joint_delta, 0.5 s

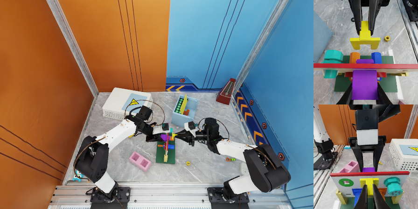R joints 20 86 32 35 -65 -16, 254 -48 180, 6 99 -14, 100 -7 -1, 11. L joints -30 93 66 -40 39 56, 261 37 143, -4 -70 -71, -100 7 -1, 34. Camera -127 61 900, 64 0 -77, 0 -100 0

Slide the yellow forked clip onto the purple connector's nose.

R530523505535531516489 L500500500500500500466
